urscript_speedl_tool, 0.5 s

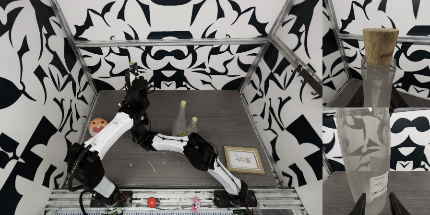R -129 683 542, -6 2 100, 100 4 6, 33. L -142 493 595, -33 1 94, 94 2 33, 33. Camera 887, -1 78 63, 100 1 0

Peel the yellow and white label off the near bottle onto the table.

speedl(in_tool([-0.002, 0.000, 0.005, 0.00, 0.00, 0.00]), a=5) # right
rq_move(162) # right
speedl(in_tool([-0.002, 0.002, 0.001, -0.01, -0.01, 0.00]), a=5) # left
rq_move(255) # left
